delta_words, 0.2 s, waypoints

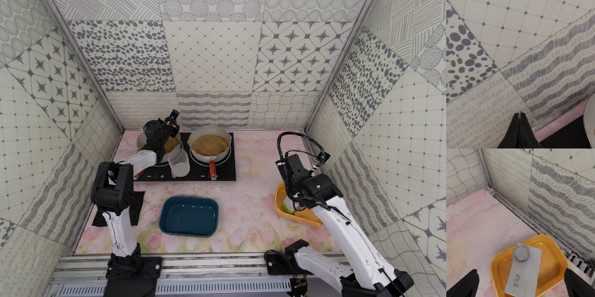R 318 602 360, 58 57 59, 72 -1 -70, 93. L -231 639 715, 22 3 98, 84 50 -20, 4. Camera 890, 1 78 63, 100 -1 0

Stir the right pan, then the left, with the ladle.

R right 0 tipaway 0 open 1 L right 22 away 6 tipnear 2 tipright 4 close 4
